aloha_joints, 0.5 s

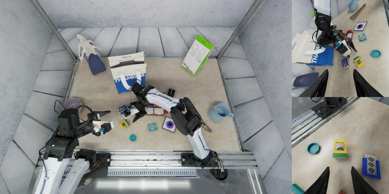R joints 45 131 99 -55 -45 -85, 237 88 49, -46 54 -71, 76 65 0, 49. L joints -7 36 40 -46 38 71, 186 181 212, 52 -68 -52, -80 -17 -58, 56. Camera 0 0 850, 43 0 -90, 0 -100 0
[-0.124, 0.629, 0.691, -0.801, 0.660, 1.246, 0.61, 0.785, 2.285, 1.724, -0.964, -0.783, -1.486, 0.54]

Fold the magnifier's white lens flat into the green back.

[-0.124, 0.629, 0.691, -0.801, 0.660, 1.246, 0.61, 0.835, 2.285, 1.648, -0.823, -0.778, -1.396, 0.55]
